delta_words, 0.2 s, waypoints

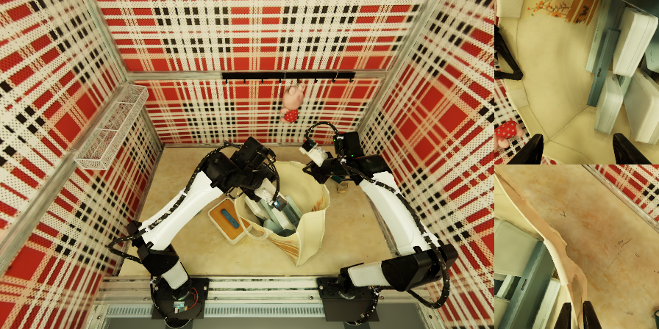R 222 592 464, -47 72 50, 66 -8 74, 9. L 69 553 365, 54 78 31, -60 62 -51, 56. Camera 886, 0 77 63, 100 1 0

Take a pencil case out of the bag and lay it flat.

R right 0 tipaway 0 close 9 L right 11 down 52 near 16 tipnear 10 cw 11 tipleft 3 open 1
